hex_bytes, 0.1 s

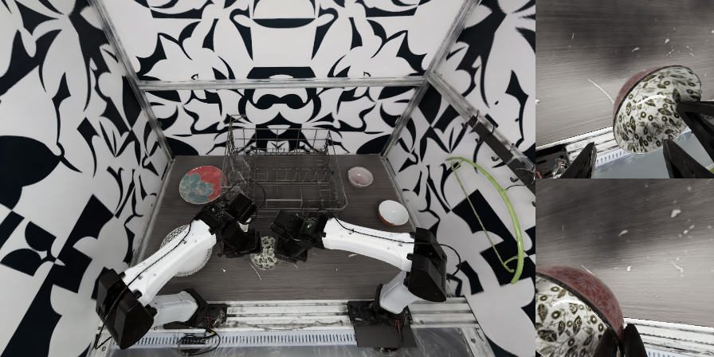R 50 762 276, -27 96 4, 95 28 -15, 5. L -56 724 277, 33 94 -1, 94 -33 4, 59. Camera 885, 0 78 63, 100 0 0

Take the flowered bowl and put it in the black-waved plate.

800800800800800800FFF7D67D78698307D77FC4FE
